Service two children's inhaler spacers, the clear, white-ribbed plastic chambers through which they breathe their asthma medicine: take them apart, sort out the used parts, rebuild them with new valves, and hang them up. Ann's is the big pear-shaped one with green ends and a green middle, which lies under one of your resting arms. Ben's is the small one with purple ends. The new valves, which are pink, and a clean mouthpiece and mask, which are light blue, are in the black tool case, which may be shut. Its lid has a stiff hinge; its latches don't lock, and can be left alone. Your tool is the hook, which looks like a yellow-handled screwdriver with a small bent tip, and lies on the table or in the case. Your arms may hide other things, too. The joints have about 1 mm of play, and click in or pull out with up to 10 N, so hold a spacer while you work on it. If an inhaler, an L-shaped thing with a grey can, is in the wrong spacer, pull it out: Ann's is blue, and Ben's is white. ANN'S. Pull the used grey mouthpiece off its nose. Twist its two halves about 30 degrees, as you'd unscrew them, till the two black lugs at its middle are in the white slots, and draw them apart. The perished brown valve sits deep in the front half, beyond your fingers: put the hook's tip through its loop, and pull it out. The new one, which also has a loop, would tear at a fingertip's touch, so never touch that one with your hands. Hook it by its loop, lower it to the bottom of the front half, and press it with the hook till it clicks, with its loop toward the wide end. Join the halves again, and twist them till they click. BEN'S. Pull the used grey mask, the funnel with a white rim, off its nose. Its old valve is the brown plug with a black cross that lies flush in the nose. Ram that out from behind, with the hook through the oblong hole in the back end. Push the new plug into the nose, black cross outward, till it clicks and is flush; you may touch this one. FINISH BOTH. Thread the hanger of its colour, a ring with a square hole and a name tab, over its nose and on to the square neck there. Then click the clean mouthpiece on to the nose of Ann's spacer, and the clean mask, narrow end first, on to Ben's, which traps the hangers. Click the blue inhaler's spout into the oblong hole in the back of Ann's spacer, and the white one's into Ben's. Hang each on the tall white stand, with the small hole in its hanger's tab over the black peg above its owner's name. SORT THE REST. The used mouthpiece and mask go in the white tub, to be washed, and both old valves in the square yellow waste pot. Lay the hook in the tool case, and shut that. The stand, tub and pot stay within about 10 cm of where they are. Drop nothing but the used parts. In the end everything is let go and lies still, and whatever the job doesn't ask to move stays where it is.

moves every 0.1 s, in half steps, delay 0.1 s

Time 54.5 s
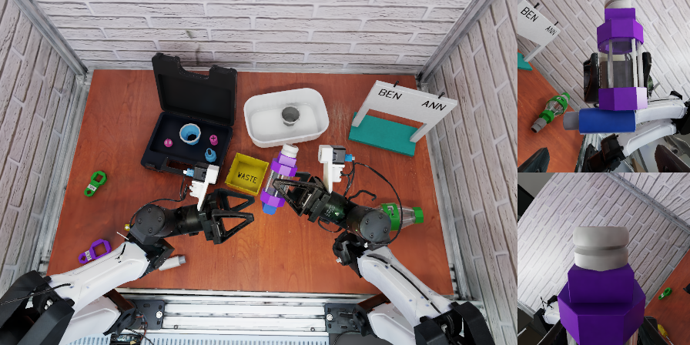C570 R506648303411472537499581559046 L497661290597487518500420441088

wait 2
L515500505502498500500
L527498509
L535496510
L532484516507496497500
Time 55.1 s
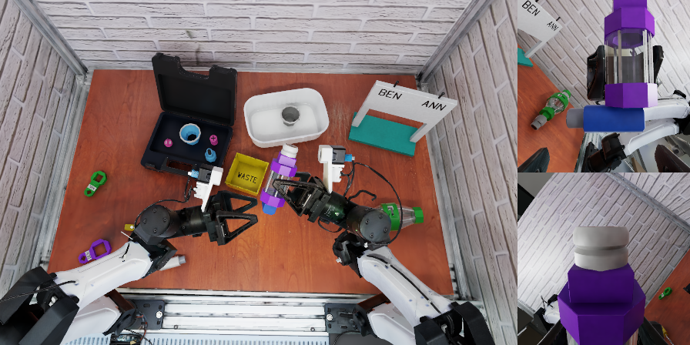C570 R506648303411472536499581559046 L500664289598489518501418442088

L526478515507494497500
L522478514507496497500
L520478512507496497500
L520482514506498499500
